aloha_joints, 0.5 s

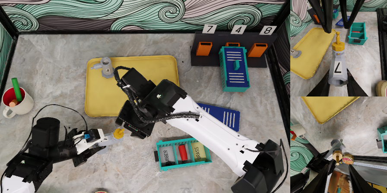R joints 49 108 101 -65 -22 75, 233 57 192, -8 46 -88, -40 -83 -40, 49. L joints -14 52 26 -21 39 42, 209 140 133, 36 -74 -57, -93 -36 -11, 36. Camera 3 2 901, 43 -1 -90, 0 -100 0
[-0.243, 0.910, 0.451, -0.362, 0.681, 0.729, 0.38, 0.847, 1.892, 1.769, -1.135, -0.387, 1.306, 0.53]

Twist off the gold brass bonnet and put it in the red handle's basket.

[-0.243, 0.910, 0.451, -0.362, 0.681, 0.729, 0.00, 0.871, 1.907, 1.714, -1.043, -0.392, 1.334, 0.53]
